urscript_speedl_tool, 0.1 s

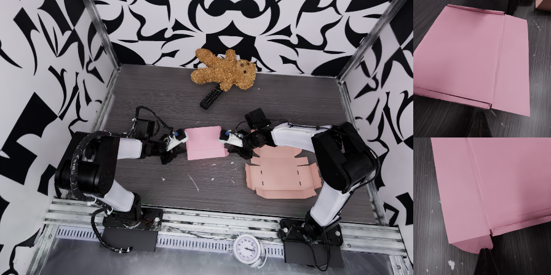R 103 813 398, -59 81 7, 12 0 99, 0. L -90 809 394, 75 63 23, 31 -2 -95, 0. Camera 840, 1 87 49, 100 -1 0

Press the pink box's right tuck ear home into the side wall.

speedl(in_tool([0.007, -0.009, 0.020, 0.00, 0.00, 0.00]), a=5) # right
rq_move(255) # right
speedl(in_tool([-0.002, -0.004, 0.000, 0.02, -0.02, -0.01]), a=5) # left
rq_move(255) # left
